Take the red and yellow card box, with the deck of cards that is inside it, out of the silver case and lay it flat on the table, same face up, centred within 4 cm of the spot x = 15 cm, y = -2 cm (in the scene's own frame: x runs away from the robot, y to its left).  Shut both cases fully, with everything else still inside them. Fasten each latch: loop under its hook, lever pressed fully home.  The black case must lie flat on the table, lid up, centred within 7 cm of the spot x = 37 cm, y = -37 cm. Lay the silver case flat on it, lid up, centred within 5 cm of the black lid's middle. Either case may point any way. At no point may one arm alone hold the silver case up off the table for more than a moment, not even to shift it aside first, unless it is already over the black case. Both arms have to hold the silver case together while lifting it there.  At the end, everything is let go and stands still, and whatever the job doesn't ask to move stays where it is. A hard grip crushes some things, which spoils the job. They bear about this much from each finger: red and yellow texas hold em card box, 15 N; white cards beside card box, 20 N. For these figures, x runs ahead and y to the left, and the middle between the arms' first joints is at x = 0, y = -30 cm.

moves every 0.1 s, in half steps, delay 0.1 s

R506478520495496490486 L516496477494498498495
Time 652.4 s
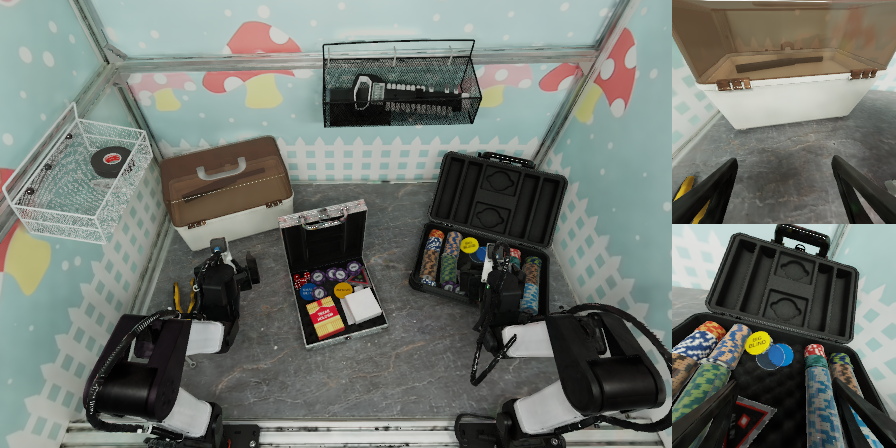C551 R595699378529533590595479477092 L430695383480532593598501520091

R513458539489490483486 L531492454488498495495
R514440553488488477493 L536488441486496495500
R517424563488486475500 L533490435483492493500
R515434559484482471500 L527508428475486494500
R514446553480482471500 L523516428472486496500
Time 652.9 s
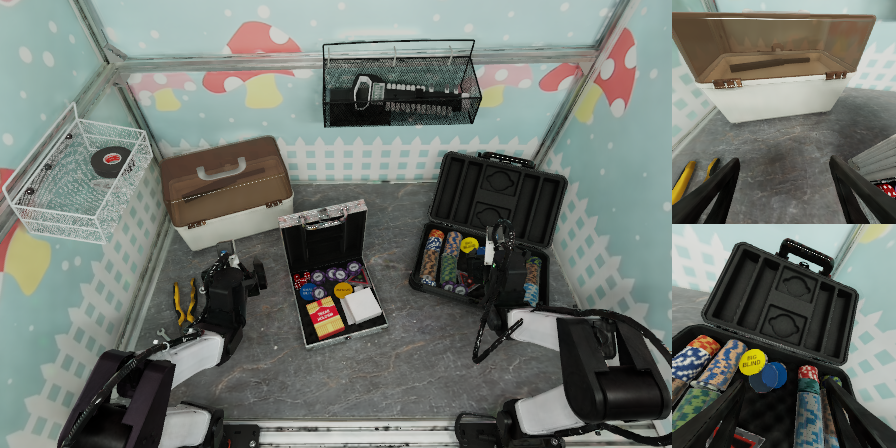C551 R597690387528535590593468483078 L438691376484536592598499518087

R516448555480482471479 L520514426472484496500
R517450559478482472479 L517506431474482498500
R519454563478484472489 L521496434478484496500
R516468557475482468500 L523490432478482496500
R514480547473482466500 L526488426476480496500
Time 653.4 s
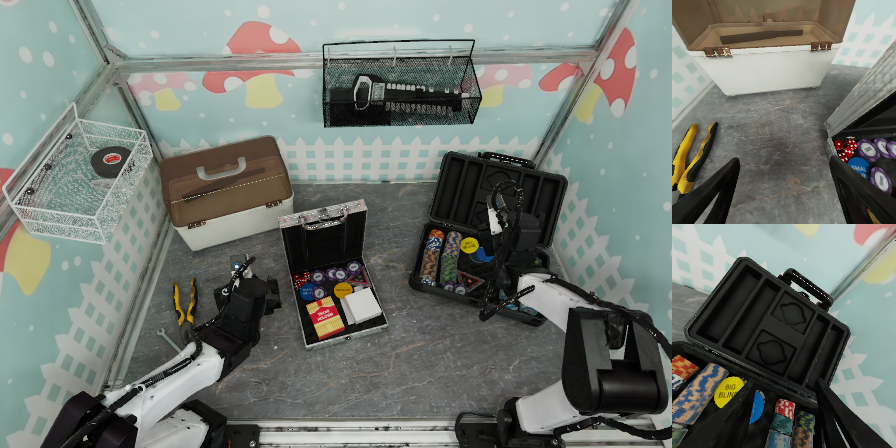C551 R601678399526538589587452495058 L448692363484550585598499519087

R511490533476484472500 L519490434478480498500
R513488533478484472500 L519492434478480498500
R515482537478482470500 L521496434476478498500
R513480537482484471500 L520496442478480500500
R516476545481482467500 L528498452474478498495
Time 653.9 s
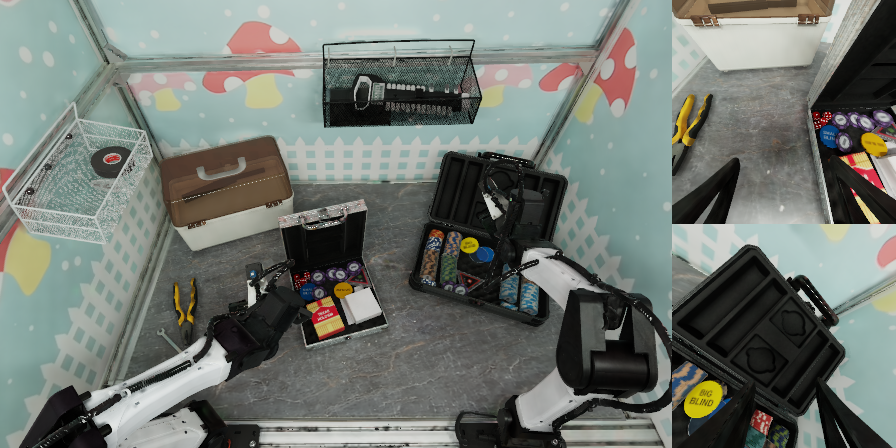C551 R603675407525545586577437511058 L459691351485563576598497522087

R516476549477480466500 L531500459470476496495
R521474561475478462500 L546502470463478495500
R523472562473478460500 L556506474461482493500
R523476558473476458500 L559510481459482491500
R522480556471476456500 L561514487457484491500
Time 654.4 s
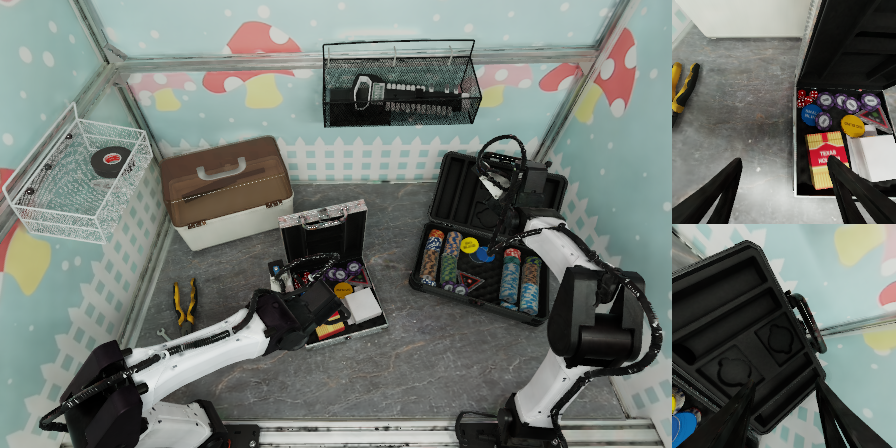C551 R606669419525550583559424528058 L472691347482578560595498531082

R522486550471478458500 L558514494459486491500
R521490544473480464500 L550514494463488493500
R519494533476484470500 L539512491468490496500
R515500517480490479500 L517508491476492500500
R513500513483492481500 L510506493480492502500
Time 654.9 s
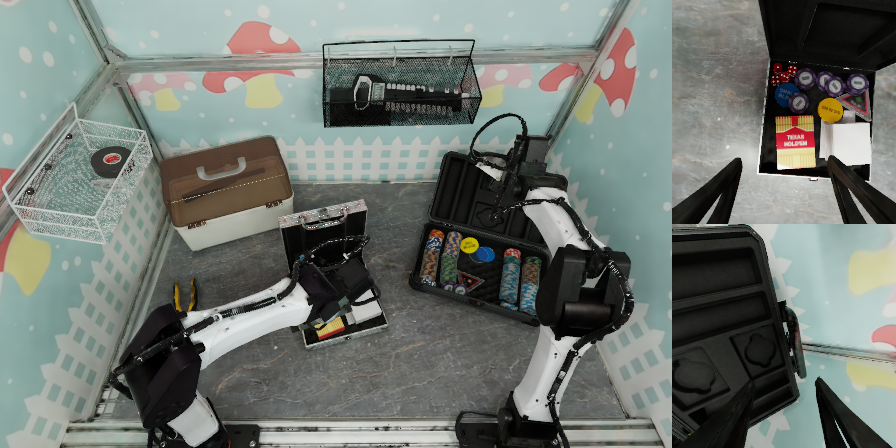C551 R609666430526555580537418544058 L487694348487590542593497536082

R513498513487492483500 L506504496482492501500
R515494517489494485500 L508502499484492501500
R515494515491496487500 L506502500486494501500
R515494515491496489500 L502500498486494503500
R515494513491498489500 L502500500486494503500
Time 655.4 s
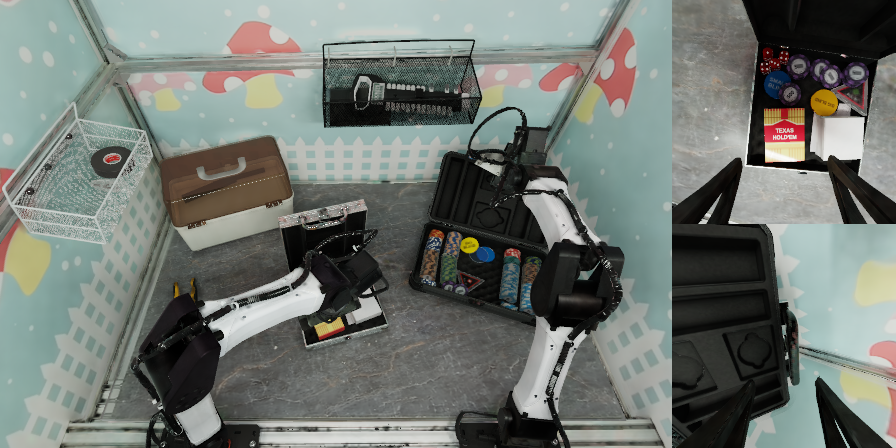C551 R610665433526558577528419552058 L491695348489593534592497538082

R515494513491498489500 L502500500486494505500
R515496511493498488500 L502502500488494505500
R515498507493498492500 L494502496490494505500
R512500503496500494500 L490500497492494507500
R512500501 L486498497494494506500
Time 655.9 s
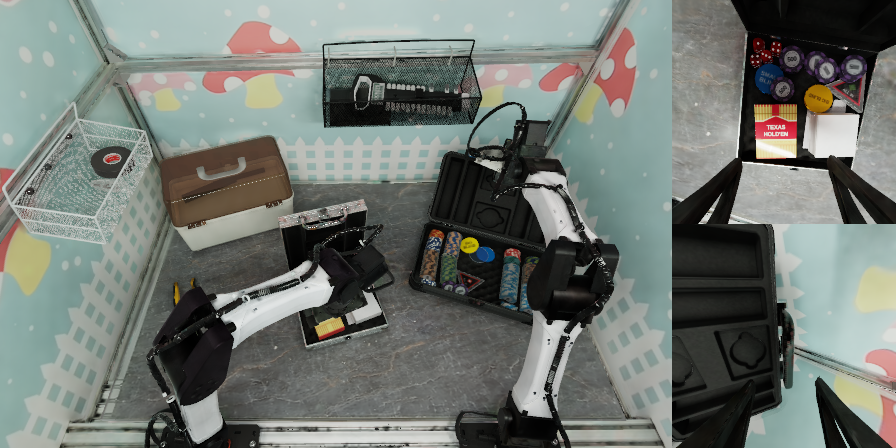C551 R611664435527559576522419555058 L494695349490595529592498539082

R510498501 L486496499496496506500
R510498501 L484498499496496506500
R510498501 L484498499496496506500
R508498501 L486498499496496506500
R506498502 L492498499
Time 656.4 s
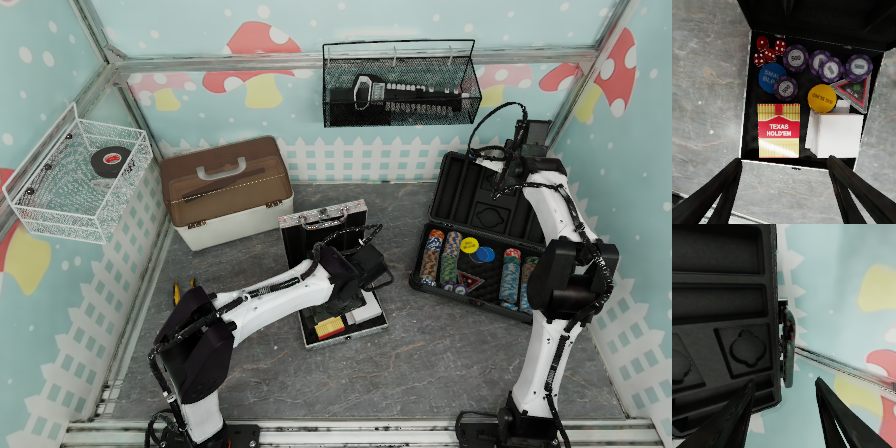C551 R612664435527560575521420556058 L493695349488596527592500540082

L494498498
L496500500
hold
hold
hold
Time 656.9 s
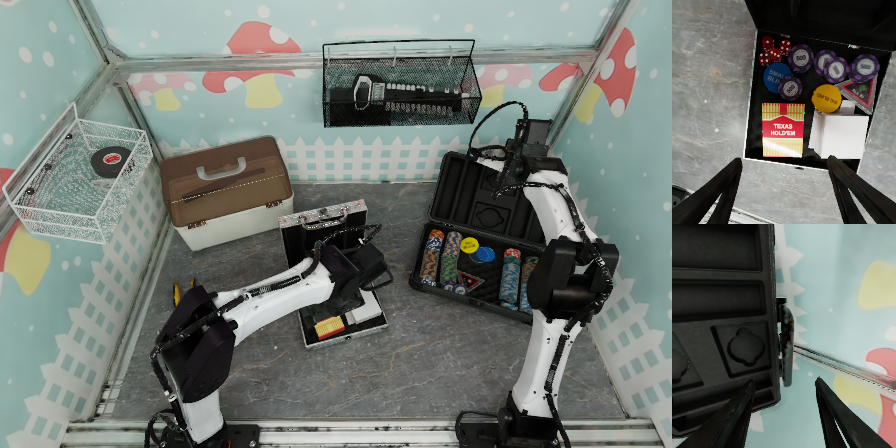C551 R612664436528560575521420556058 L492695348487596526591502541082

R505508514500500500484 L498528504504502500500
R512518525500502500484 L494558506504504500500
R514524529500502500492 L490578507504506500500
R517534533 L493576513504506500500
R519534537 L502566520506506498500
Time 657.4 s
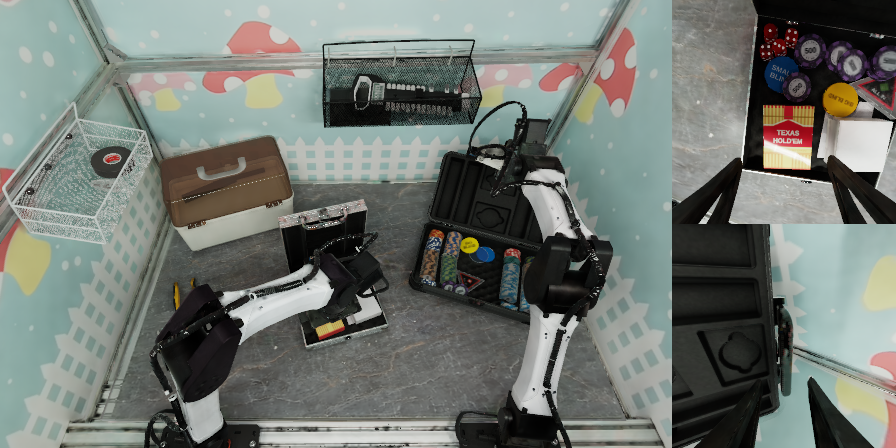C551 R614667439529560575521420556042 L490703348485596525591503541082

R521530544 L504560526506506498500
R521534544 L500560524504506498500
R512524529 L499544518504506500500
R503514512 L501526510504506500500
R494502500498498502460 L502512504504506500481
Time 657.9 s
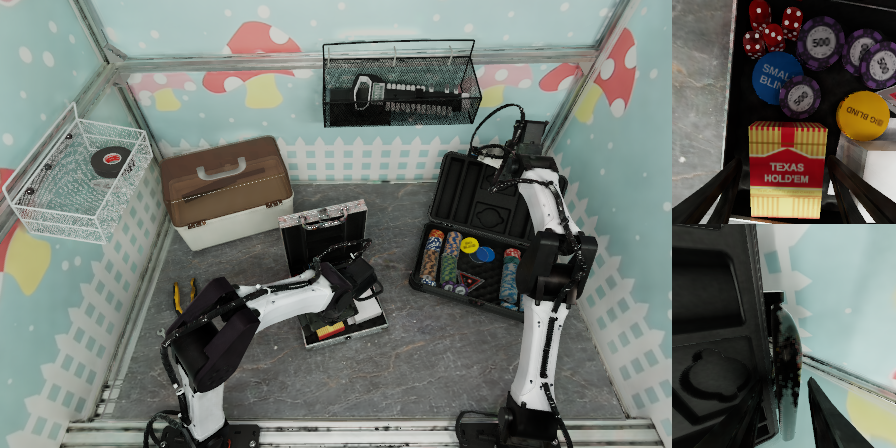C551 R619674447530559575522419555042 L490713351486595526591502542082

R492494501500498502460 L500508500502506500481
R492498499498498502482 L496508496502506502490
R490504499500500504484 L498508496500506502500
R492504499500500504484 L496508496
R494504498500500504484 L496508496
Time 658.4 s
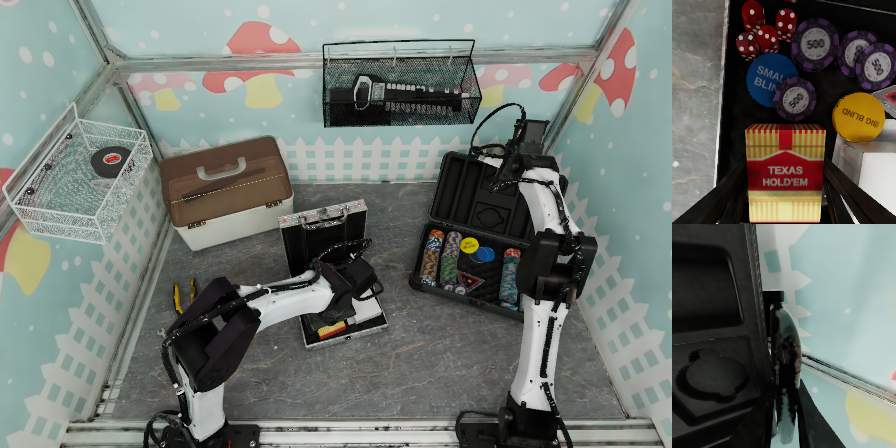C551 R619673447530559575521419555017 L491713352487595528591500541065

R496504498 L496500494
R496504498 L496492494
R496504498 L496472494
R496504498 L498456496
R498504498 L498444496
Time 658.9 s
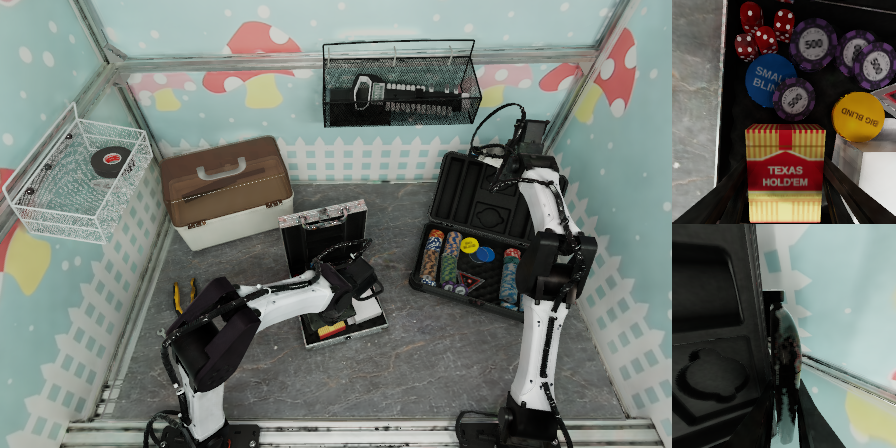C551 R619673447530559575521419555017 L490713352487595527592501540065

R498504498 L500436500
R498504498 L506432504506500496500
R496504498 L506434504506500494500
R496506498 L506438504506500494500
R498504498 L506442504506500494500
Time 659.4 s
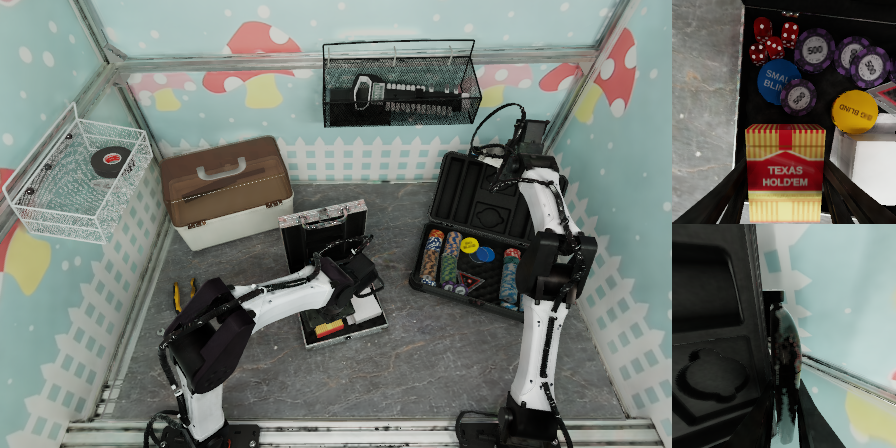C551 R619673447530559575521419555017 L489709351485596525592504539065

R498504498 L506444504506500494500
R498504498 L506442504506500494500
R498504498 L508444505508500493500
R498504498 L508450505508500493500
R498504498 L506456506508500493500
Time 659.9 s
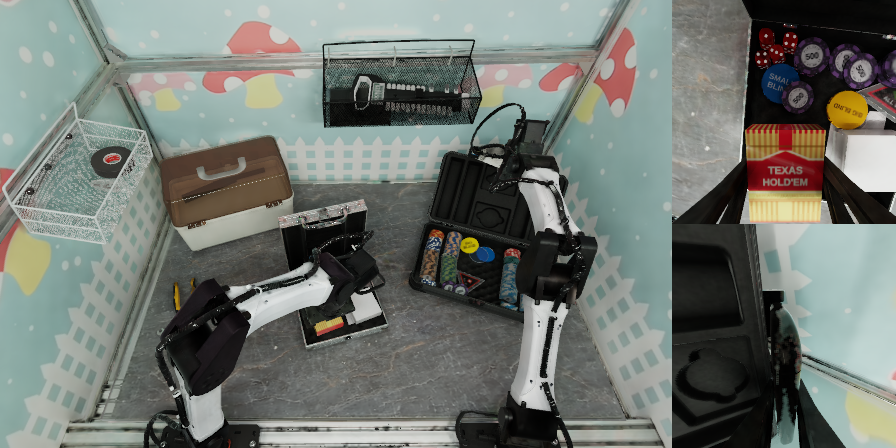C551 R619673447530559575521419555017 L489705351484596525592505539065

R496504498 L506460506508500493500
R498504498 L508460505508500493500
R498506498 L508460505508500493500
R498504498 L508464505508500493500
R496504498 L504476506504500496500
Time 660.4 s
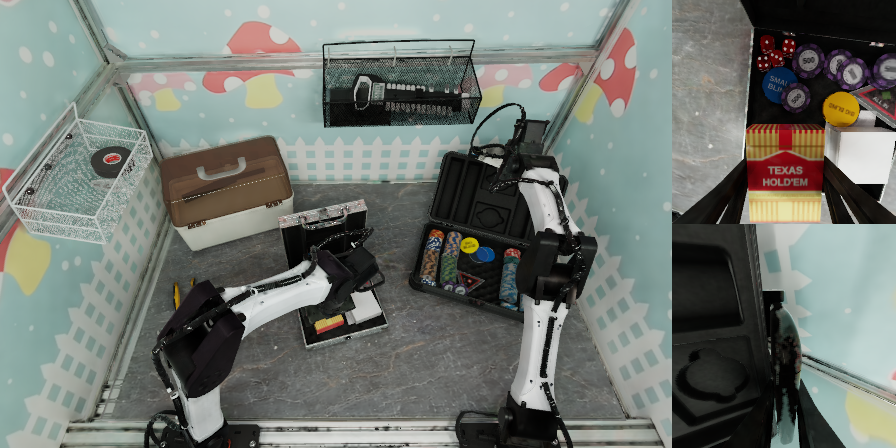C551 R619673447530559575521419555017 L490702351486595527592503539065

R498504498 L500492502
R498506498
R498504498 L502506498
R498504498 L502506500
R496504498 L502506500
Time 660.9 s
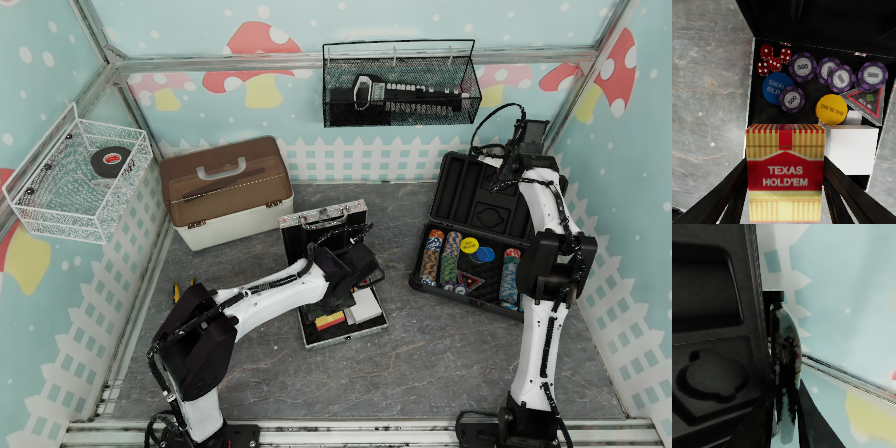C551 R619673447530559575521419555017 L490699352487595528592501539065

R498504498 L502506500
R496504498 L502506500
R498504498 L502506500
R498504498 L502504500
R498504498 L502504500
R498504498 L502504500
R498504498 L502504500
R498506498 L502504500
R496504498
R496504498
R498504498
R498504498
R495496492 L475500486
R493490487 L450500470
R490482481 L424500454
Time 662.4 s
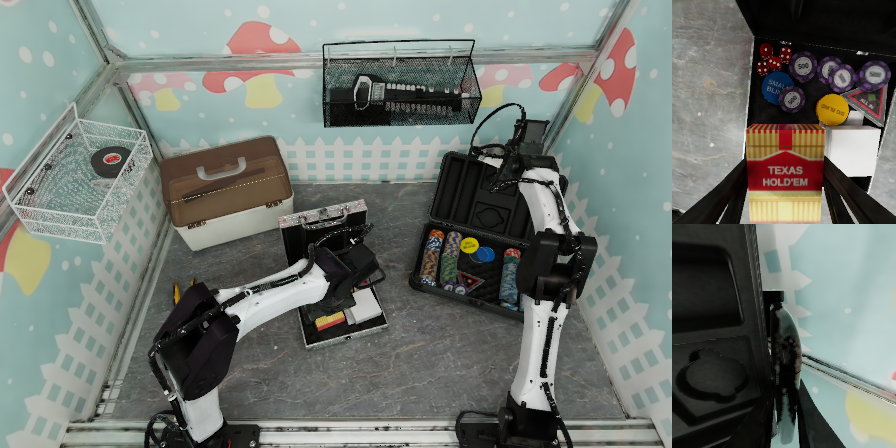C551 R619673447530559575521419555017 L489700351487595527592502539065

R490482481 L435490463
R486470469 L437484469
R481458455 L435490465
R478446444 L416498452
R480452449 L433498461
